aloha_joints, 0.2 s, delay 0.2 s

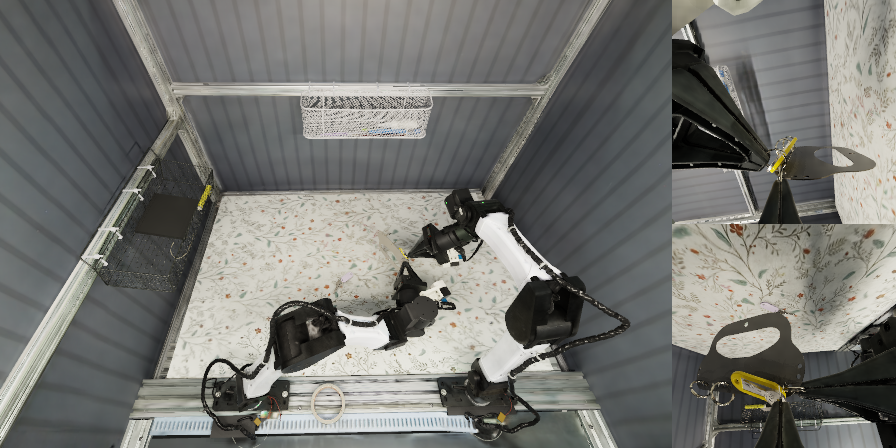R joints 7 99 89 -74 -43 104, 319 -149 198, -1 69 -72, -100 6 7, 2. L joints -73 121 72 43 -68 94, 294 -128 181, 100 -8 -4, -3 18 -98, 2. Camera -104 78 900, 61 -1 -79, -2 -100 0
[-1.281, 2.112, 1.263, 0.743, -1.195, 1.647, 0.02, 0.116, 1.731, 1.558, -1.285, -0.756, 1.822, 0.02]

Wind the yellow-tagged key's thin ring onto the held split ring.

[-1.287, 2.107, 1.283, 0.753, -1.207, 1.631, 0.00, 0.117, 1.728, 1.556, -1.286, -0.758, 1.824, 0.00]
